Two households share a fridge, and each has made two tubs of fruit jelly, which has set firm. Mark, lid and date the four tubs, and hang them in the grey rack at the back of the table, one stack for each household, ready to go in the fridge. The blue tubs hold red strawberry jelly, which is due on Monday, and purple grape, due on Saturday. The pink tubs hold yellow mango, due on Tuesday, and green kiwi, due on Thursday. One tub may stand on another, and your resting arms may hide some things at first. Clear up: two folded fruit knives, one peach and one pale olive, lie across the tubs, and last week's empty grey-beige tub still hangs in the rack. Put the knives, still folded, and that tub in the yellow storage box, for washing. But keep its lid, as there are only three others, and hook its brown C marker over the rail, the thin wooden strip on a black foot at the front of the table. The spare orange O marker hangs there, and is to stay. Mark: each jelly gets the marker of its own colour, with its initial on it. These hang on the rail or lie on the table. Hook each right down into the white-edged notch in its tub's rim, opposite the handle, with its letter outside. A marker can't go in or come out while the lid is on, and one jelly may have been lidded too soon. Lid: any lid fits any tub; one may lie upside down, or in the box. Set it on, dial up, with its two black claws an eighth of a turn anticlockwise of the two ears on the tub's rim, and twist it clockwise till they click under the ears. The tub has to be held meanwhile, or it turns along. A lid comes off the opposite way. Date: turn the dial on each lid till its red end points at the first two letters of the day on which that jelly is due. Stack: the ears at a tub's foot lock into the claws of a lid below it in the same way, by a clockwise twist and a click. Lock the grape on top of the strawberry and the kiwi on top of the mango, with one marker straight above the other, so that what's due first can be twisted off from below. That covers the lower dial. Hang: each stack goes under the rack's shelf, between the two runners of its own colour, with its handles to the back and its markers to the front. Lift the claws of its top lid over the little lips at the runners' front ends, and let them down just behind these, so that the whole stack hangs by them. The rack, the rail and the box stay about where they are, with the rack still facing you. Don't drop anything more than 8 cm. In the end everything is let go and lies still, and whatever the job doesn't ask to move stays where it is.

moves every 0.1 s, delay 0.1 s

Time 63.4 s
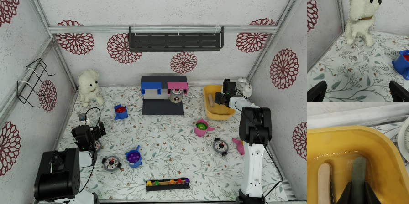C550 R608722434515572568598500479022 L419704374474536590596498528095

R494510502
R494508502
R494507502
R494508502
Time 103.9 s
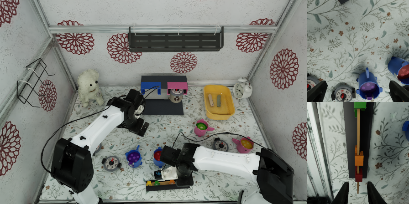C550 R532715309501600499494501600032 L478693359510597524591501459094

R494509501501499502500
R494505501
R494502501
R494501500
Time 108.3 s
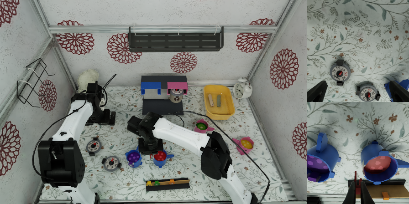C550 R500706335501600499600499506011 L439693367500597525600500501094

hold
R501503499
R500504499
R501504500
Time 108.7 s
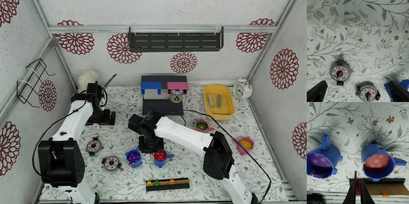C550 R501704335499600500600501505011 L439693367500597525600500501094

R501504499
R501504500
R501504500
R501504499
R501503500
R501503500
R501503500
R501510504500499500490
R502518508501498502490
R505520506501498501490
R505515505501499501490
R499501506502499503490
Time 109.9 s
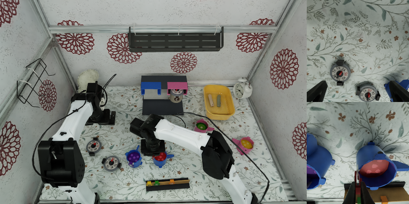C550 R503711334503600497600497505011 L439692367500597525600500501094

R497494506503499504490
R497494506502499504490
R497495505502499504490
R497495505502499503490
R498495505502499503490
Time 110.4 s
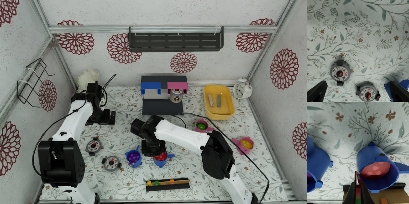C550 R504712334503600498600497505011 L439693367500597525600500501094

R498495505502499503490
R498495504502499503490
R498495503
R498494500
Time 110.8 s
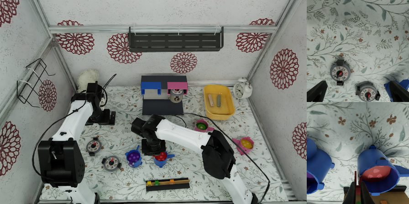C550 R503712336501600499600499506011 L439693367500597525600500501094

R499494499
R500495498
R500497498
R501499498
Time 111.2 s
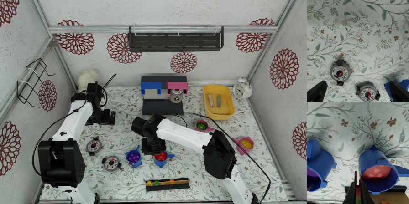C550 R503710336499600500600501506011 L439693367500597525600500501094

hold
R501501498
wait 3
R502501499
R503502499
R503502499
hold
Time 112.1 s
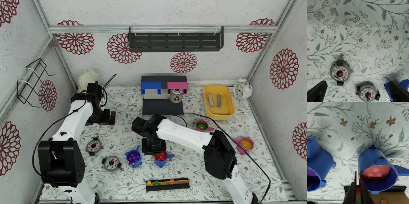C550 R503711336500600500600500506011 L439693367500597525600500501094

hold
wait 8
R499501501
R499502502
R499502501
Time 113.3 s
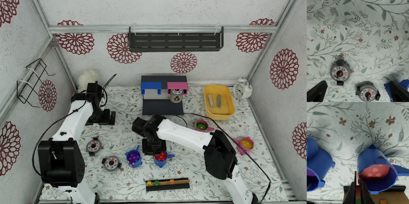C550 R504711336500600500600500506011 L439693367500597525600500501094

R500502501
R500502501
R500502501
R500502501
R500502501
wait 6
R499506502
R497510503500501501490
R498514502
R500519501
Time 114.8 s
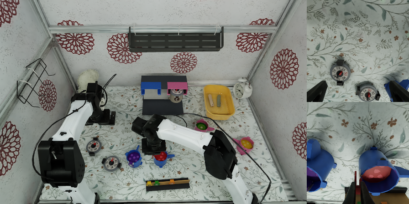C550 R503711336498600501600502506011 L439693367500597525600500501094

R503520498499501498490
R506522496498501497490
R506522496497501496490
R506522496497501496490
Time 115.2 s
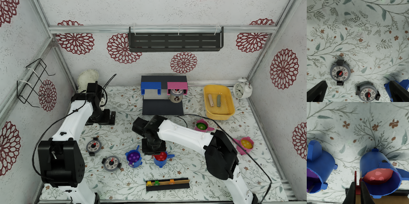C550 R503712337496600502600503506011 L439693367500597525600500501094

R506521496497501495490
R506521496497501495490
R506522496497501495490
R506522496497501495490
R506522496497501495490
R506522496497501495490
R506521496497501495490
R506521496497501495490
R506522496497501495490
R506521496497501495490
R507521496496501495490
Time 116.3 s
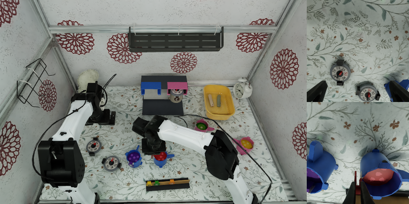C550 R502712337496600502600504506011 L439693367500597525600500501094

R508521495496501495490
R509521494496501494490
R509521494496501494490
R512521492495501493490
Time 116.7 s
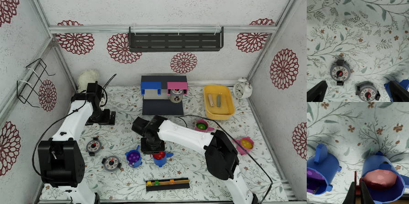C550 R500712338493600504600507506011 L439693367500597525600500501094

R513520492495501492490
R514520491494501492490
R515520490494501491490
R500500500500500500490
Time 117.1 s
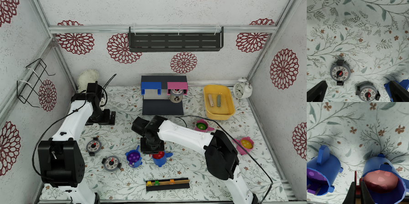C550 R500712338492600505599508506011 L439693367500597525600500501094

hold
hold
hold
R502501499
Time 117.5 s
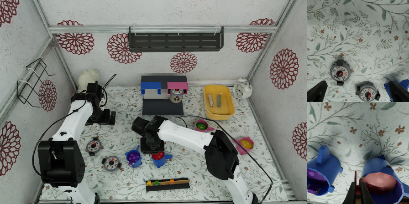C550 R500712338492600505599508506011 L439693367500597525600500501094

R502501499
hold
hold
hold
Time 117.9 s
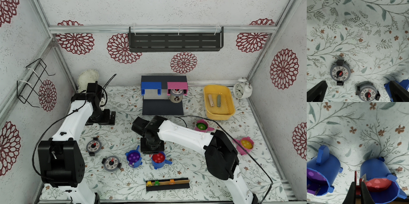C550 R500712338492600505599508506011 L439693367500597525600500501094

R503490498499501499490
R507480496498502497490
R508476495497510495490
R506474496496519494490
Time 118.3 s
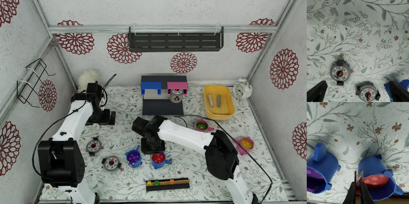C550 R501710337494600503600506506011 L439693367500597525600500501094

R502480496495527494490
R499487495493532494490
R498495496494529495490
R497500498496524497490
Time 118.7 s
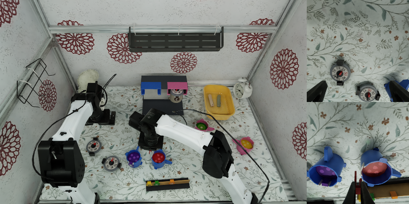C550 R499704338497600502599503484011 L439693367500597525600500501094

R499503497497517497490
R500503497497513498490
R499501497498508499490
R499498497499505500490
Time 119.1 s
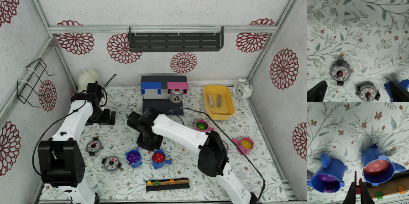C550 R499705338501600499595499469011 L439693367500597525600500501094

R498497498499504500490
R498497498499503500490
R498497498
R499498497
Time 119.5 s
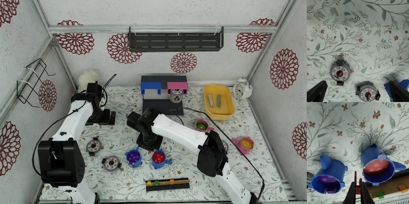C550 R499705338501600499594498466011 L439693367500597525600500501094

R499499497
R499499498
hold
hold
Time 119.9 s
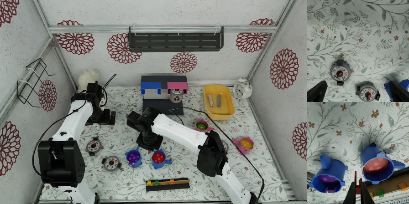C550 R499705338501600498593498464011 L439693367500597525600500501094

hold
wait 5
R500507500501500502490
R500515500502500504490
R505517497501500502490
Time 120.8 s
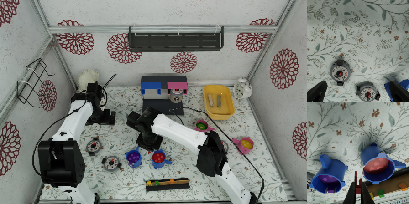C550 R500707338502600497593497464011 L439693367500597525600500501094

R505506497502500502490
R499489501504500505490
R498484502504500506490
R498484502504500505490
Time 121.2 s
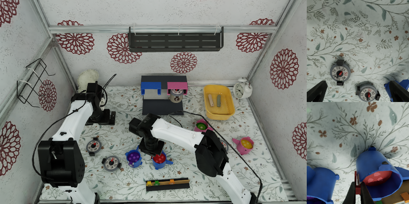C550 R502714336506600495593493464011 L439693367500597525600500501094

R498485502504500505490
R498485501503500504490
R498485502503500504490
R498486501503500504490
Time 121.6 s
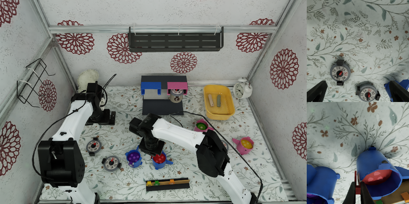C550 R502713336504600496593495464011 L439693367500597525600500501094

R499491501502500503490
R500497500
R501502500
R501504500
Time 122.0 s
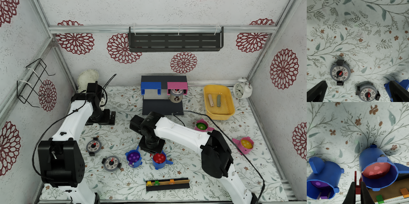C550 R501709336500600498593499464011 L439693367500597525600500501094

R501504499
R501504500
R501504500
R501503500
R500503500
R500503500
R500502500
R502503499500499499490
R504504499
R504504499
R502501500
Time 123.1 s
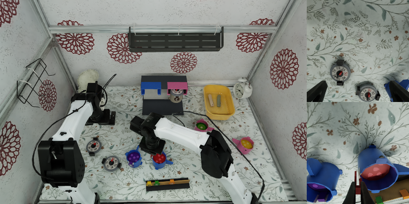C550 R502711336501600498593498464011 L439693367500597525600500501094

R500497501
R500497501
R500497501
R500496501
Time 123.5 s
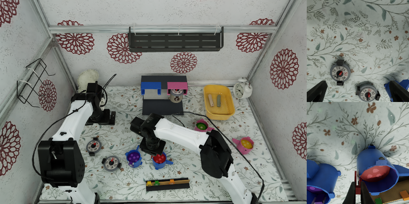C550 R502712336502600497593497464011 L439693367500597525600500501094

R500496501
R500496501
R500496501
R500496501
R501496501
R501496501
R501497501
hold
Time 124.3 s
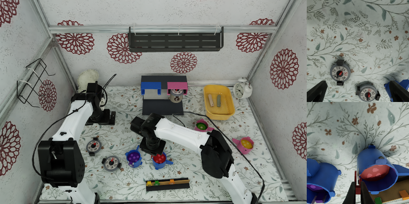C550 R502711336501600498594498465011 L439693367500597525600500501094

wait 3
R500504501500499500490
R499508502500499501490
R501510501
R502511500500500500490
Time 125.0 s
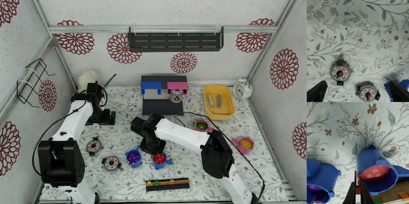C550 R503712336501600498594498466011 L439693367500597525600500501094

R501506500
hold
hold
hold
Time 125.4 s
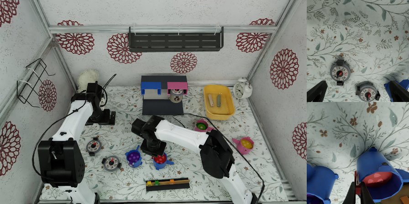C550 R503714336501600498594498466011 L439693367500597525600500501094

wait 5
R499504501
R498508502500501501490
R500510500
R501512499500501500490
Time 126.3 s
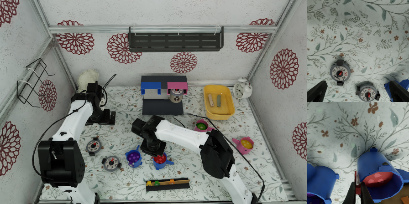C550 R503715336501600498594498466011 L439693367500597525600500501094

R500507499
R499503500
R499503500
R499502500
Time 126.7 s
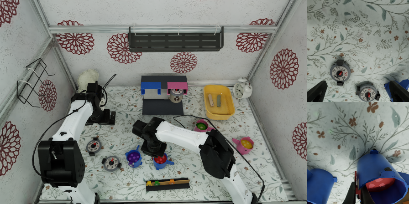C550 R504717336501600498594499466011 L439693367500597525600500501094

R499503500
R499503500
R499503500
R499502500
R499502500
R499502500
R499502500
R500502500
R500502500
R500502499499493499490
R499502498499486499490
R499501498500482499490
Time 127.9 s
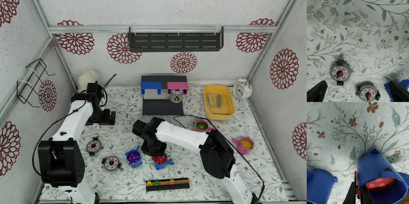C550 R504717336501600499594499466010 L439693367500597525600500501094

R498501498500480499490
R499500499500480500490
R499498499500480500490
R499499498500480500490
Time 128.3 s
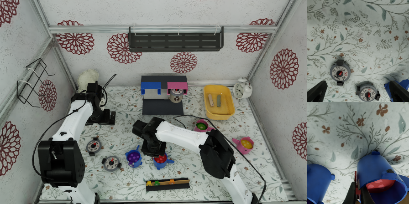C550 R504717336501600499598499481011 L439693367500597525600500501094

R500501497500480499490
R500501497500481499490
R500501497500481499490
R499500496500485499490
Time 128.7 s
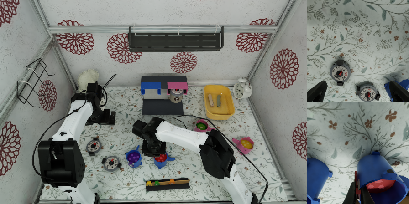C550 R504717336501600499600499496011 L439693367500597525600500501094

R499500496500489499490
R499501496500492499490
R499501496499494500490
R499500496499495500490
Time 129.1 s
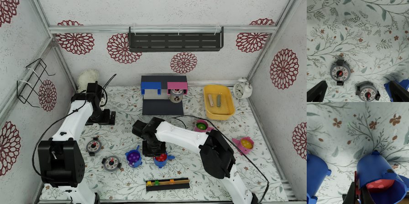C550 R504717336501600499600499504011 L439693367500597525600500501094

R499500496499497500490
R500501497
R500501497
R500500497
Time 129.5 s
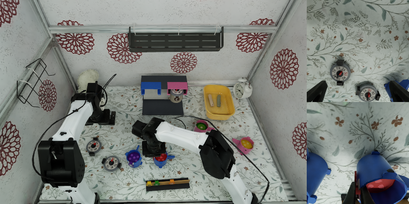C550 R504717336501600500600499507011 L439693367500597525600500501094

R500500497
R500500497
R500501497
R500501497
R500500498
R501500498
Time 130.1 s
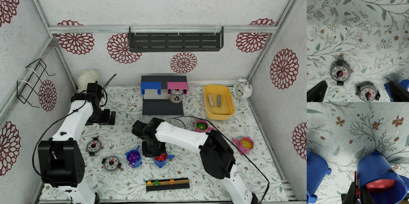C550 R504717336501600500600499508011 L439693367500597525600500501094

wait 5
R501500499499500499518 L504488491500493500500
R501500499499500499518 L508476482500486500500
R501500499500500499515 L513484465497474499500
R500500503 L515494451495465498500
R497484509506497501500 L515511438492455496500
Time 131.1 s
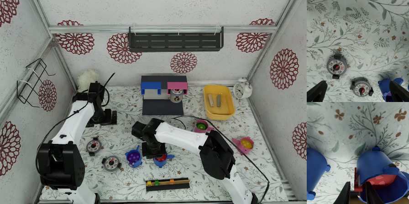C550 R504717334502600498600498509027 L443689362498597524599498514094

R494468514510494502500 L514527430488448493500
R493454521522484507500 L516534436489445490500
R491445528534474513500 L518536443492445488500
R506445528543466518506 L514539457495451489500
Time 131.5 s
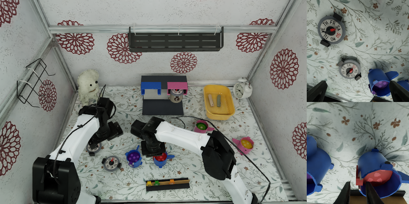C550 R503712336500600505599499515027 L449698342497599511583497556094

R514445533549462523506 L510542470498458491500
R519454530549458528507 L503541484497470495500
R516458530549455533500 L499539491496480498500
R517464526548453536506 L499528495497489500500
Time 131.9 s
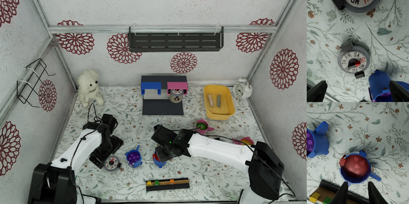C550 R517704335476592532586505551035 L451711331500600504557497582094

R516464519547449538500 L498522493496494500500
R517465511547446541500 L498513493497496500500
R519465503548444542500 L498507494497498500500
R520481496542445543500 L498506494497498501500
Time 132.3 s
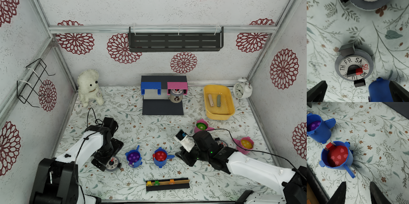C550 R534707339437568538559510580040 L451716330501600502552498586094

R521495489536446542500 L498506493497499501500
R507501494531452538500 L498505493497499501500
R498502498528459535500 L498505492497499501500
R480490501527468528500 L498504493497499501500
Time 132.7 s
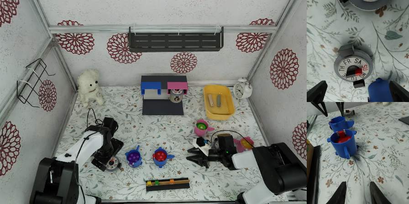C550 R543718338408536515522516596040 L451716330501600502551498586094

R472484506524476522500 L499503494
R476484502517486513500 L499502496
R483489497509492507500 L499501497
R492490499506497504500 L499500497
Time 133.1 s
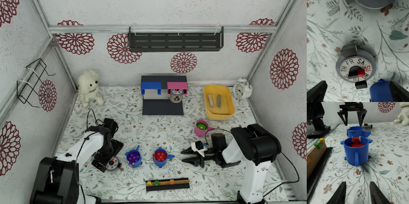C550 R536720338402518498499506600040 L451717329500600501550499586094

R497493501504499503500 L499500498
R499494501503499503500
R499495502503499502500
R499496501503499502500
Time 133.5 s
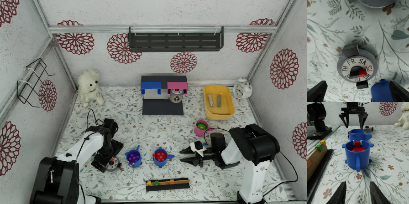C550 R535718338401517498499505600040 L451717329500600500550500587094

R499497501503499502500
R500497500502499502500
hold
hold
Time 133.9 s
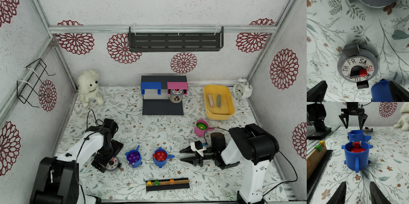C550 R535718338401516498498503600040 L451717329500600500550500586094

hold
hold
hold
hold
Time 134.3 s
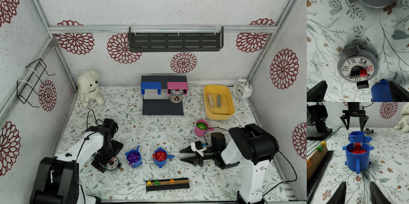C550 R535717338401515497497502600040 L451717329500600500550500586094

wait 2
R488500503503501500500 L500509505502500500500
R476498504506501501500 L499519510504500499500
R472500505504502501500 L499525509504499499500
R474500508503503500500 L500526508504499499500
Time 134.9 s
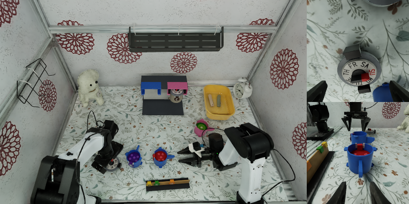C550 R531718336401515494495502600040 L450721328500600499550501587094

R483499511502505500500 L501519507503500499500
R488500510501504499500 L501514505502500499500
R493500509501504499500 L501507506
R495500509502504499500 L501504506
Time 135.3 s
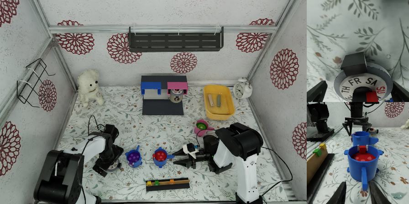C550 R526719335401515494494504600040 L450727327499600498549502587094

R497499509502504500500 L501501506
R497499509503504500500 L501501506
R497499509503503500500 L500501505
R497498508503503499500 L500501505
